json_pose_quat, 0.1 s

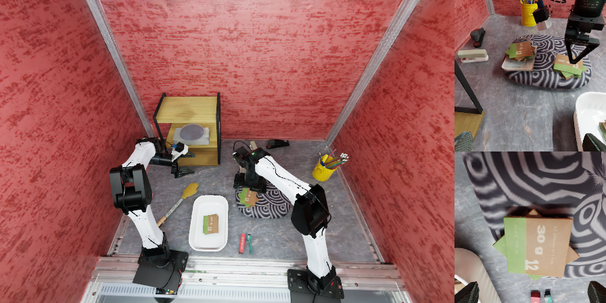R 304 -23 123, 0 2 -100, -6 -100 -2, 86. L 362 249 205, 22 -91 -36, -97 -23 -1, 87. Camera -118 13 883, 64 10 -76, 14 -99 -1
{"right": {"position": [0.304, -0.023, 0.123], "rotation": [0.008, -1.000, 0.029, 0.000], "gripper": 0.086}, "left": {"position": [0.362, 0.249, 0.205], "rotation": [0.348, 0.645, -0.514, 0.446], "gripper": 0.087}}

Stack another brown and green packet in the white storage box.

{"right": {"position": [0.306, -0.024, 0.106], "rotation": [-0.008, -0.999, 0.039, -0.008], "gripper": 0.087}, "left": {"rotation": [0.348, 0.645, -0.514, 0.447]}}
